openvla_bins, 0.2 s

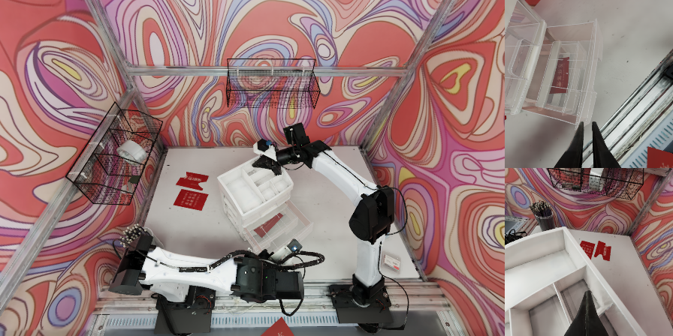R 12 -10 797, -90 26 36, -3 -85 53, 0. L 74 290 673, 32 3 95, 69 68 -25, 10. Camera 879, 0 -63 -77

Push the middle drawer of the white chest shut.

128 128 128 128 128 128 0 139 139 135 139 125 150 25
